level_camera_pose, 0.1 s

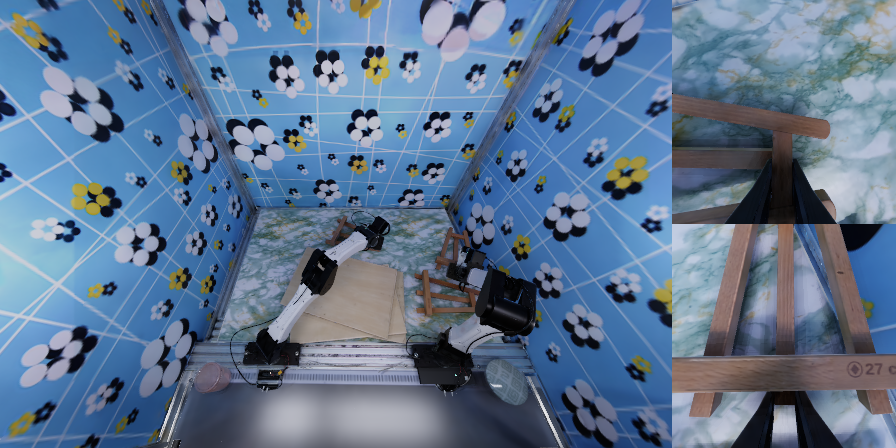R 520 883 433, 23 83 50, 92 -3 -38, 19. L 162 862 587, 23 85 47, 92 -4 -38, 19. Camera 905, -2 77 64, 100 3 0
R630721358523583550592497462019 L541716397523585547592496462019

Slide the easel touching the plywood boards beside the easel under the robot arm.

R629719361522580556594498466000 L542715398525583550592496462000
